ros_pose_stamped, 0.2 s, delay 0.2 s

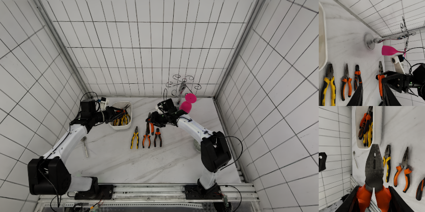R 355 1 187, 20 76 -62, 5 -64 -77, 46. L 379 178 252, 55 -73 -41, -4 -51 86, 29. Camera -116 -55 899, 65 0 -76, 0 -100 0
right_pose: {position: {x: 0.3553, y: 0.0006, z: 0.1869}, orientation: {x: -0.900, y: 0.018, z: -0.103, w: 0.424}}
right_gripper: {position: 0.0462}
left_pose: {position: {x: 0.3793, y: 0.1777, z: 0.2516}, orientation: {x: 0.831, y: 0.123, z: 0.259, w: 0.477}}
left_gripper: {position: 0.0293}

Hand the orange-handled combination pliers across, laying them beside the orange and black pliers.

right_pose: {position: {x: 0.3512, y: -0.0488, z: 0.1534}, orientation: {x: -0.961, y: 0.010, z: -0.111, w: 0.255}}
right_gripper: {position: 0.0012}
left_pose: {position: {x: 0.4014, y: 0.1981, z: 0.2020}, orientation: {x: 0.922, y: 0.105, z: 0.229, w: 0.294}}
left_gripper: {position: 0.0295}
